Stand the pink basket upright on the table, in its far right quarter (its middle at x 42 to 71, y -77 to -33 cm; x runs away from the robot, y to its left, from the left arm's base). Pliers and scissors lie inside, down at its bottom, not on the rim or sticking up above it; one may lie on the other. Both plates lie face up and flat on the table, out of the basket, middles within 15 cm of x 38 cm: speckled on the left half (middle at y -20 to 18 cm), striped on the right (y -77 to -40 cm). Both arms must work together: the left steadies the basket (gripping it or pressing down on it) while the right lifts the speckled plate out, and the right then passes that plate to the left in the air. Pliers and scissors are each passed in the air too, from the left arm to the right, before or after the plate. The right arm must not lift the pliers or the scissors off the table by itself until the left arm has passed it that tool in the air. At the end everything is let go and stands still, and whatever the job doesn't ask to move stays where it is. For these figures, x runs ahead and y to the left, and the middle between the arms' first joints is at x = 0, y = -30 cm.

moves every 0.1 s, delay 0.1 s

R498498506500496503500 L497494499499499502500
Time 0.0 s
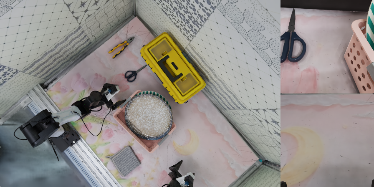C585 R560781173566544562567503426089 L470785273579549536547487413089

R496497513499492506500 L494488498497499504500
R494492525499484511500 L491478496495497507500
R493484535500478514500 L491469495494496508500
R488481542500472518490 L491470485490494513493
R480483546499467522490 L489477474485493518493
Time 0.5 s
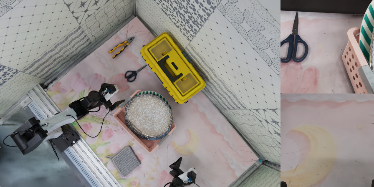C585 R560778182549551571578511438085 L468774272576554536550487414087

R474490547497464526484 L488490458478491523487
R470499545495462529489 L486499449474488526491
R466502542494461531484 L479510448472486527481
R463500540494461532489 L472515453473485525485
R462496537495462531484 L467518467477485521479
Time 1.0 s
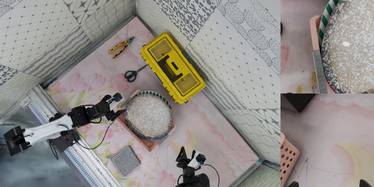C585 R558772203502560580590533473059 L469768252560577522557477421061

R461493534495463530489 L468517477481487518486
R459494527495467528484 L476511487487491512485
R459494520496470526490 L486503493492494507492
R461495511496475524488 L493499497496496503500
R466494508496479522493 L498497498497497501500
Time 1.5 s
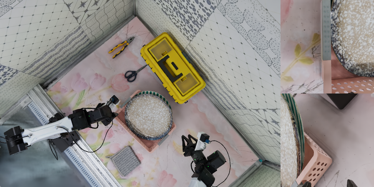C585 R554769218460558571585553504036 L461773247545588515569476431041

R470494505496483520488 L500496499
R473493503496486518491 L501495500
R475495497497490515495 L501495500
R477496494497494513500 L501496500
R480497492497496511500 L500498499
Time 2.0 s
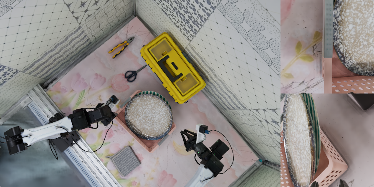C585 R550768222444555562577562515024 L461772247545588515570475433041

R485497496499497509500
R488496498500498508500
R489497500501498507500
R491498500500499506500
R494499501500499504500
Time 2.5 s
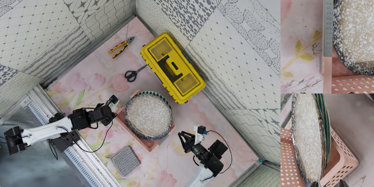C585 R547767221440552561573567516024 L461772247545588514570475433041

R497500501
hold
hold
hold
hold
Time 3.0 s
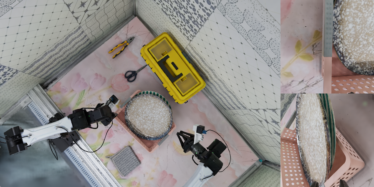C585 R546767221438550561571569516024 L461772247545588514570475433041

R498501502 L503507500
R495502505 L506514500501498500500
R491505510500499499500 L509523500
R487504513 L510533500500497501500
R485502515500498499500 L507532502500497502500
R485503515 L506526504
R487502514 L505515504502498499495
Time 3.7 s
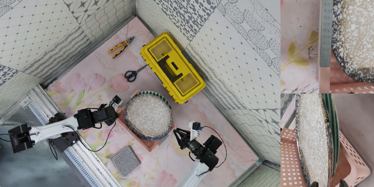C585 R540770225436550558570569519024 L464779247544589514571475435041

R489504513500500499500 L502511503502498499495
R489504512 L499510502501499501473
R490499512 L497511501501499502476
R489501511 L496511500501499502474
R489497511501502498500 L498509499500500501487
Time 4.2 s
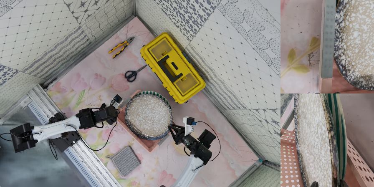C585 R534775229434549556568571518024 L465780248545588517572476435011

R491492511503502496500 L498509498499500501490
R490494511502502496500 L498508498499500501490
R488495512501501496500 L498508498499499501490
R486497512501500496500 L498509498
R486497510500500497500 L498509498
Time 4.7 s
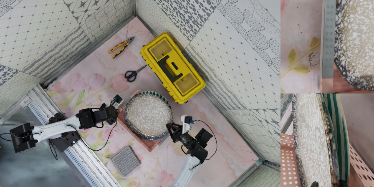C585 R533775232436549559569571517024 L465780248545588517572476435011

R486497508500499497500 L498508498
R487497508500499497500 L498508498
R489497507501498496500 L498509498
R490497506501498496500 L498509498
R492497506501498496500 L498508498
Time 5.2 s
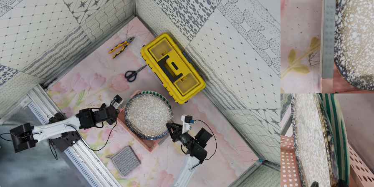C585 R533775232436549559569571516024 L465780248545588517572476435011

R492496506501498496476 L498509498
R492494506502498496476 L498509498
R489491506502497499491 L498509498
R488490506503497499492 L498508498
R488490506503497499492 L498508498
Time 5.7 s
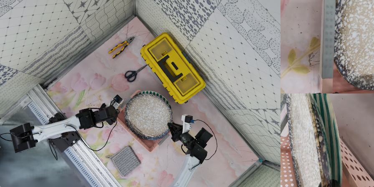C585 R534776232438551559571569515009 L465780248545588517572476435011

R488491506503497500492 L498508498
R488491505503497500492 L498508498
R488491506503497500492 L498508498
R488491505503497500492 L498509498
R489491505503497500492 L498508498
R488479506504497502492 L498509498
R486467507506496504492 L498509498
R485449509510496507492 L498509498
R483434509513496511492 L498509498
R484427504514497518492 L498508498
R484418501515498523492 L498509497
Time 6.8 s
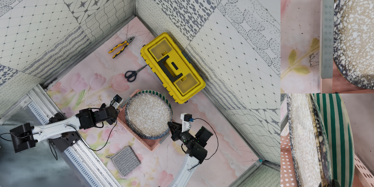C585 R534771234440555558575564517009 L465780248545587518573475436011

R487420496513501529492 L498509497
R490422490511504534492 L498508497
R493423485508507538492 L498508497
R496422478506509539492 L498508497
R496417472506510538492 L498507497
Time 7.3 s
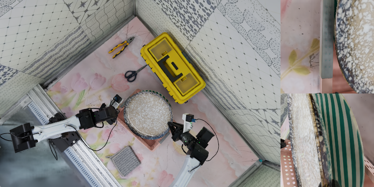C585 R534769232438550560568573509009 L466780248545587518572475436011

R494411469509511536492 L497506497
R490410466511511533491 L499502499499502502490
R487412464514510529491 L500499501499504502490
R486417462515511527491 L505498507499509502490
R491423463516512521491 L510497510498515502490
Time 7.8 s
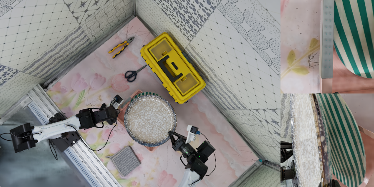C585 R531764219441544567550586487009 L466780248546587517571475434011

R497429466516515517491 L514497514499520502490
R504433470516516514491 L515497515499523501490
R504437476516517512491 L515497514500525501490
R502440481515517511491 L515496513500527501490
R501443487514517509491 L514497511501527501490
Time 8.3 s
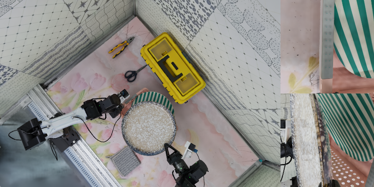C585 R527760205453539579529591472009 L473780256547588505557474422011

R502446490512518507491 L513498510501527500490
R504446496513517505491 L509502505501523500490
R504447499513517503491 L505505502501519500490
R505447503515514501491 L502506499501513500490
R506446505516512499491 L500507498501510501490
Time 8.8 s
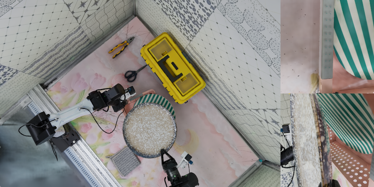C585 R522759200465541584506591458009 L477780260548588496541474413011

R510445507518509496491 L495500498501508501514
R513444508519506493491 L490492499501507501506
R515443508521503490491 L485478495498506501524
R515443508522502488491 L480463493494503501516
R514443508523500487491 L480444486487501498511
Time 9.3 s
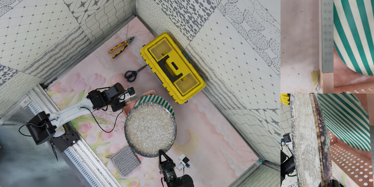C585 R521760199469543585495588453009 L474779259545589492538473412034

R514442508523500486491 L481431480482499495500
R513445509522499485491 L480423476473497495500
R511452509520498486491 L477419474465495497500
R509462509517498488491 L485419477460493498500
R507471510514498490491 L493422478456491499500
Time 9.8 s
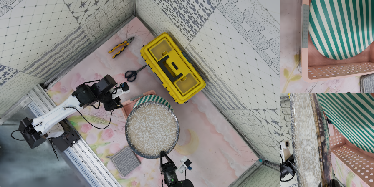C585 R522751199472536589499593463009 L471749258556579476539449423035

R507477510511498491491 L506439477456492501507
R507481508509499492491 L515453478457492502507
R507485507507500493491 L518465479464492502506
R507489506506501494491 L518471482471493501500
R506494504503501496491 L511478486480495501500
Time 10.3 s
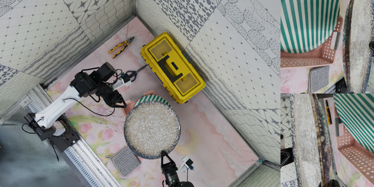C585 R523746201471529591505596471009 L478733255561564453545423455043

R504498503501502498491 L505484489487498500500
R503501501 L500489492492499500500
R503504500 L498491493494500500500
R502504500 L498492494495500500500
R502505500 L498492494496501500500
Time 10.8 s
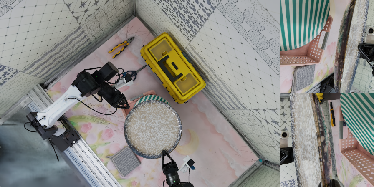C585 R524744202472528592507596473009 L480731254562560450547420463043

R502505500 L498493495497501500500
R502504500 L498495497
R502505500 L499499498
R502504500
R502504500
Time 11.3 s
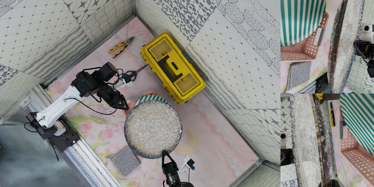C585 R524744202472528592507596473009 L479729252562558447547419465043

R501504500
R500504500
R500503500
R499503499
R499503499
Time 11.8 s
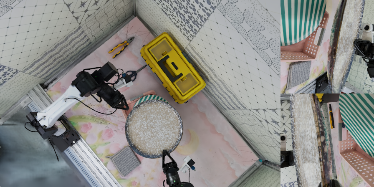C585 R524745202474528592507596472009 L479729252562558447547419465043

R499503499
R499503500 L507504497501500499500
R499503500 L513508494502500498500
R499503500 L520515490502500498500
R500502499 L523520488502499498500
R500502499 L523519489502497499500
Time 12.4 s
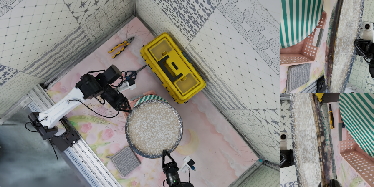C585 R524745202474528592507596472009 L483732249561557446544418463043

R499502499 L521516491503496498500
R499502500 L518510495503496498500
R499502500 L514507497503495498500
R499502499 L510502500503495498500
R499502499 L505502502502496499500
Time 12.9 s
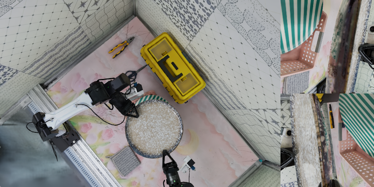C585 R524745202474529592507596472009 L491739243561557445543418463043

R499502499 L501499504502496499500
R499502500 L499497505502496499500
L497497504502497500480
L496498504502497500480
R500507499498500501491 L497491501501499497465
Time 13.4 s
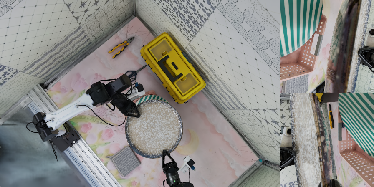C585 R524745202474529592507596472009 L492739244562557446543418463024

R501512498496501502491 L498484499499500493476
R501522496492503504491 L498474496497502488489
R502533494488505505492 L499463494496505481488
R502541492485506507492 L497456492496506477489
R504548489483507507492 L497449491496508474490
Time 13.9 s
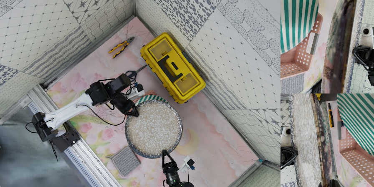C585 R524746202473529592505596471009 L492737243564551443540414468011

R505547487483507506492 L495450492498507476490
R506545485483507507492 L495448494498507476490
R508541476483507507517 L492448496498506476490
R510537467483507507517 L489448498498505477490
R514534463484505506529 L480451504499500478490
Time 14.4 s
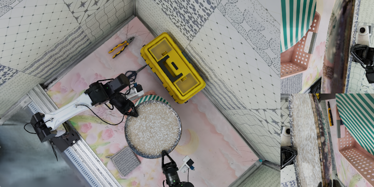C585 R526747199474529592504595470025 L490739244565551443540414470011

R508530466486501505515 L473451505500497478490
R506533489489493499508 L463454506501492480490
R509533509493487493500 L460456510503488481490
R516538533497480486500 L457460517504483482490
R518546546498475482500 L455464523505480484490
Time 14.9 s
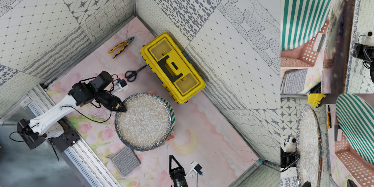C585 R535746200469528591519595477039 L474740250574552457547415478011

R515550554500472479500 L455468526506479485490
R511552554502470478500 L455470527507479487490
R503555546501472480495 L454473526507479488490
R497559538499474483495 L453476524507479489490
R489562524495478489495 L452479523507479490490
